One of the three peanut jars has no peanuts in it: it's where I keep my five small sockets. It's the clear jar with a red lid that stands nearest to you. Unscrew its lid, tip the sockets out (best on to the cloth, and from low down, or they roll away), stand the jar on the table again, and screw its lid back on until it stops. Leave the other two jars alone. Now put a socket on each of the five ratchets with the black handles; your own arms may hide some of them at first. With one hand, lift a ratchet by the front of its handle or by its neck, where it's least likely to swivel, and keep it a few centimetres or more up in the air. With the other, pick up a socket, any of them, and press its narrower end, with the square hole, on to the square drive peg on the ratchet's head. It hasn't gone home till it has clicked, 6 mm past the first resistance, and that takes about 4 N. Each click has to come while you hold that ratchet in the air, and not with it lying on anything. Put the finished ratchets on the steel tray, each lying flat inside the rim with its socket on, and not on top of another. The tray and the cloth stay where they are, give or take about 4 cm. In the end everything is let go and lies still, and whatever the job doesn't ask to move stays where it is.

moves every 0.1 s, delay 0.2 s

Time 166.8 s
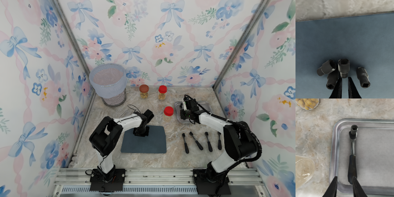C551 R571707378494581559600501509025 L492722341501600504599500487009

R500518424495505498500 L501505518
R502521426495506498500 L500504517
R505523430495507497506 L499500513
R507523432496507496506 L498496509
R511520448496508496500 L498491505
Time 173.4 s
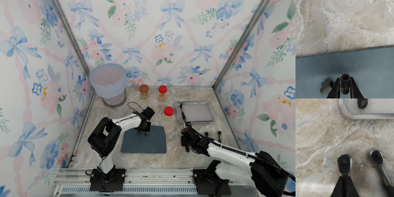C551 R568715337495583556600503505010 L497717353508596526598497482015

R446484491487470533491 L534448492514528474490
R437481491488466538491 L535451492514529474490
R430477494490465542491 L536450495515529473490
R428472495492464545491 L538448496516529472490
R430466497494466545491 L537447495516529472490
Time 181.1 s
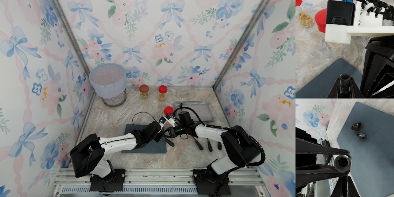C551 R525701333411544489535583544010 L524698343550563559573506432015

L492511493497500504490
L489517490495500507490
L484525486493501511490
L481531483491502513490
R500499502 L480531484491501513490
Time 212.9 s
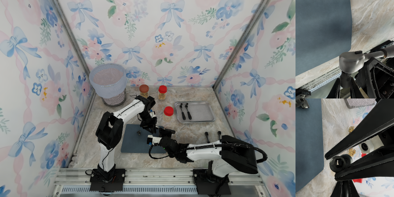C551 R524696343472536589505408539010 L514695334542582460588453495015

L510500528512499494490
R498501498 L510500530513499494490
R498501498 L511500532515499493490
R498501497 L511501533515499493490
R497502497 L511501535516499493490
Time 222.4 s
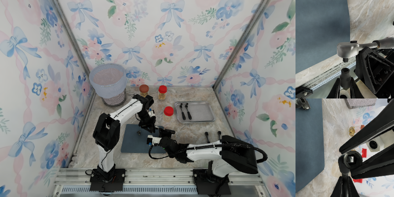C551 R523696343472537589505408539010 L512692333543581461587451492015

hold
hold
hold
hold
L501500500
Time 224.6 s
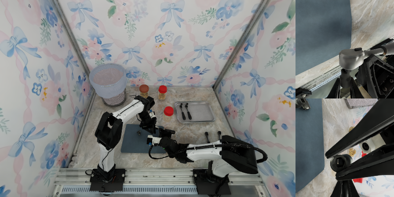C551 R523696343472537589505408539010 L513695334542581459587451494015

L503497509
L503497510
L503497511503501498490
L503497512504500498490
L502497512505500498490
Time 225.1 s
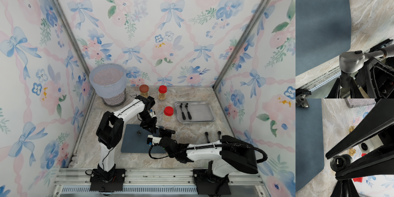C551 R524696343473537589505408539010 L514695334542580458587451494015

L502497513506501498490
L503498514507501498490
L504498515507501498490
L504498516508501497490
L504499517508500497490
L503499516508500498490
L503499516508501498490
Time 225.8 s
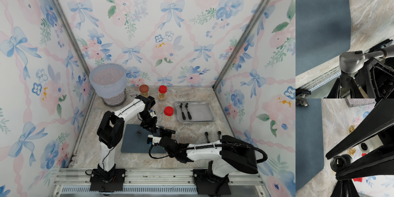C551 R524697343473537589505408539010 L514695335542580458587451495015

L503499516508501497490
L503499516508501497490
L503499516508501498490
L503499516508501497490
L503499516508500498490
L503499515507500498490
R498501499 L503499514506500498490
R498501498 L502500512506500498490
R497502497 L502501510505499499490
R496503496499497500491 L501501510504499499490
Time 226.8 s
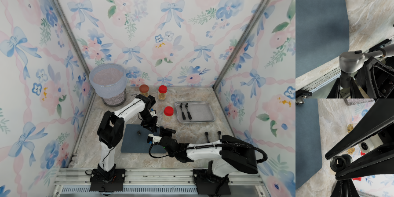C551 R525696344475535590507408538010 L515695336543581459586450492015

R496503496499497500491 L501501510504499499490
R496503496499497500491 L501501509504499499490
R496503496499497499491 L500500507504499499490
R496503496499497499491 L499499504503499499490
R496503496499497500491 L498498501503499499490
R496503496499497499491 L497496497
R496503496499497499491 L495495493502499500490
R497502496 L494493489
R498502497 L493492487500499500490
R500502499 L494490486
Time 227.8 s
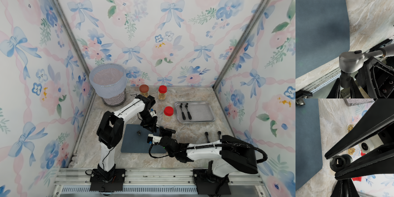C551 R524696344473536590506408539010 L514695335542581459586450492015

R502502500 L495489485
R503502501 L496489485498499500490
R504502502 L496489485
R505503502 L496489485
R505503502 L496490485
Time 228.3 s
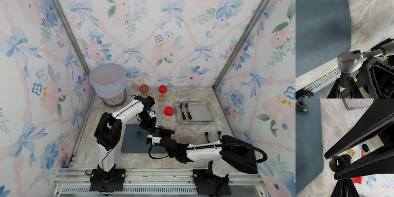C551 R523696343471536589506408539010 L513695334542582461587451491015

R505503502 L496490485
R505503502 L496490485
R505503501 L496490485
R505503501 L497489485
R505502501 L496490486497499500490
R505501502 L497494489496499501490
R504500502 L497500489494500502490
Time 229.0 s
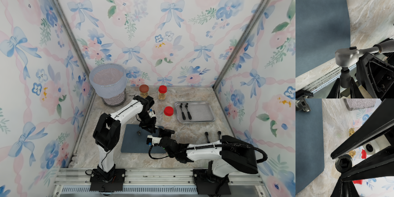C551 R523696343470537588505408540010 L513693334544582463586450490015

R504499503 L498503490494500502490
R503498502 L498503491495500502490
R502498502 L499503493496500502490
R501497502 L499502496
R501497502
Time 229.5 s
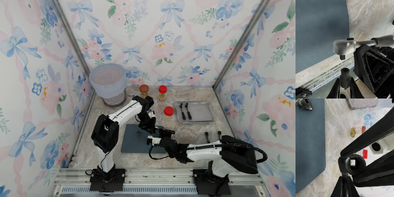C551 R523697343471538588503409540010 L512692332544581462586450492015

R501497502
R500497501 L500502501
R499498501 L500502501
R499498500 L500502501
R499498500 L500502501
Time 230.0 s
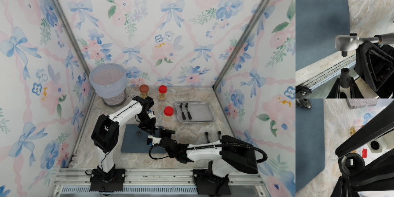C551 R524697343472537588504408540010 L512691331543581461587450493015

L500502501
hold
hold
hold
hold
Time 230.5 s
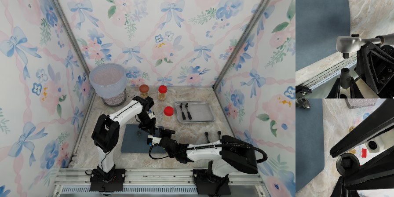C551 R524697343472537589504408539010 L512692331543581460587451493015

L500498502
L499497503
L496492505
L494487508
L493483510
L491482511
L491486508
L493490505
L494494503
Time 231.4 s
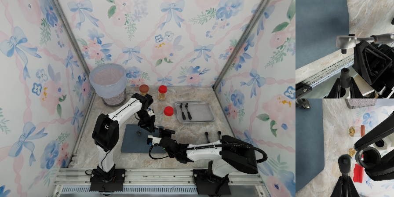C551 R524697343472537589504408539010 L511688333543581460587451494015

L496495503
L497496503
L497496504
L497496505
L498497504
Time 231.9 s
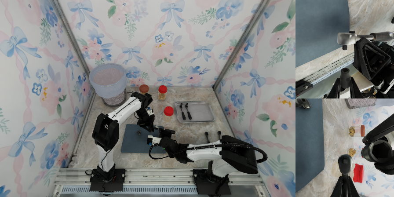C551 R524697343472537589504408539010 L510687333542581459587451494015

L498497504
L499499502
L499499502
L499499502
L499500502
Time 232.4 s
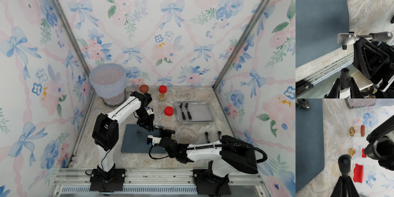C551 R524697343472537589504408539010 L509686334543581460587451493015

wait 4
L501503499500501500490
L502505498
L505509497
L507512496
L506512496
L507512496
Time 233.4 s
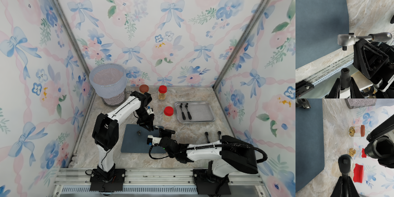C551 R524697343472537589504408539010 L509686334543581460586450492015

L508512496
L509513495
L508513495
L508513496
L507510496
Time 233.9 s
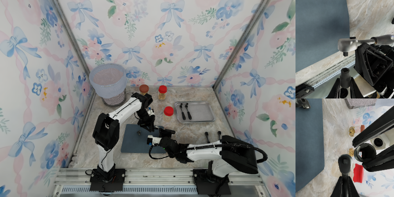C551 R524697343472536589505408539010 L510689334543581460586450491015

L506508496
L505506496
L504505495
L504506495
L503504496
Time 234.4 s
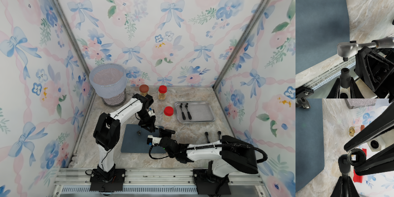C551 R524697343472536589505408539010 L512691334543581461586450491015

L502502498
hold
hold
hold
hold
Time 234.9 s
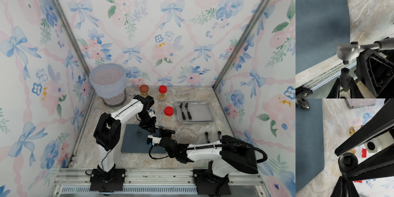C551 R524697343472536589505408539010 L512692333543581460587451492015

hold
L501500499
L502501500
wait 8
L501500501
L501500502
L502501503
L502500504
L502500505
L503498506
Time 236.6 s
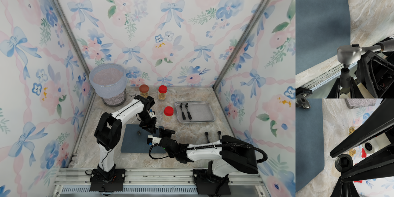C551 R524697343472536589505408539010 L513694333542581459587451493015

L503498507
L503498508
L503498508
L503498509503500498490
L503497509503500498490
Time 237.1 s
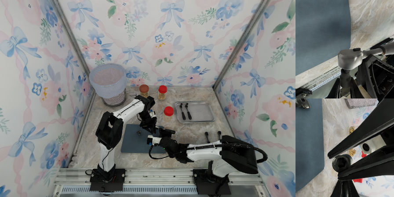C551 R524696343472536589505408539010 L513695334542581458587451493015

L503497510503500498490
L503497512504500498490
L503498512504500498490
L503498512505500498490
L503498513506500497490
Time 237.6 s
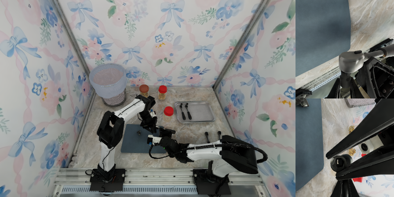C551 R524696344472536589505408539010 L514695335542580458587451493015

L503498514507500497490
L504499515507500497490
L504499515507500497490
L504499516508500497490
L504499516508500497490
L504499516508500497490
L504499516508500497490
L504499516508500497490
L504499516508500497490
L503499515507500498490
R498500499 L503499514507500498490
R497501498 L502500513506500498490
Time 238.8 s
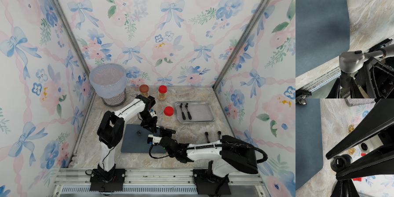C551 R525696344474536590505408538010 L514695335543580458587450493015

R496502497 L501501512506500499490
R496502497 L501501512506500499490
R496502497 L501501510505500499490
R496502497 L500500509505500499490
R496502497 L499499505504500499490
R496502497 L497498501504500499490
R496502497 L496497497503500500490
R496502497 L494496493502500500490
R496501498 L493494490
R497500498 L493492488501501500490
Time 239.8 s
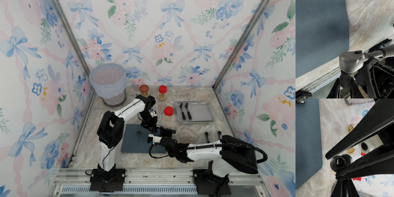C551 R525696344474536590505408538010 L515695335543580459586450493015

L494490489
L496489491
L496489492
L497490493
L497490494
L497490494
L497490494
L497490494
L497490494
L497490494
L498491495
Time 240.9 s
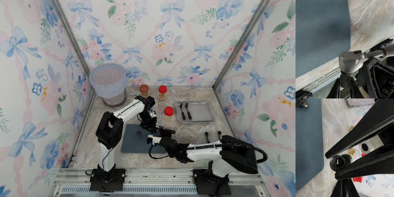C551 R524696343472536589505408539010 L514695334543581459586450492015

R503502501 L498494496
R504502501 L499499497
R504501502 L499502497
R504500502 L500503497497500501490
R504500502 L500503497497499501490
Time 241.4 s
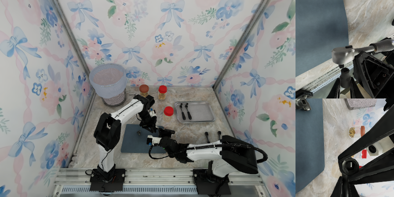C551 R523696343471537588505408540010 L513692334544581462586449490015

R504500502 L500503497497499501490
R504500502 L499503498497499501490
R504500502 L499503498
R503500502 L500503498
R503500502 L500503497
R503500502 L500503497
R503500501 L499503498
R503500501 L499503498
R502500501 L499502498
L499501498
L499500498
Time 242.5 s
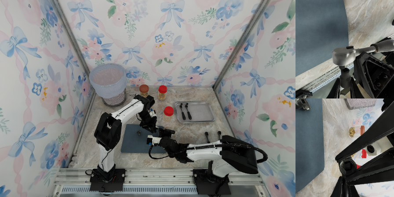C551 R523696343471537588505408540010 L514693334544581461586449491015

L499500498
hold
hold
hold
hold
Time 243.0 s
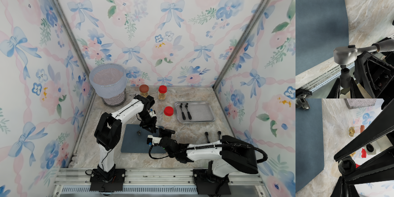C551 R523696343471536589505408539010 L513693334544581460586449492015

L499501500
L498501501
L498501501
L498501501
L498501502
L499501503
L499502503
L499502504
L500501505
L500500505
L500500506
L500499507
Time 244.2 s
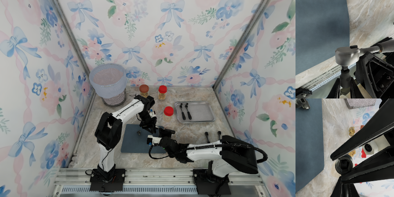C551 R523696343471536589505408539010 L513693334543580459586450492015

L500499507
L501498507
L501498507
L501497507
L501497506
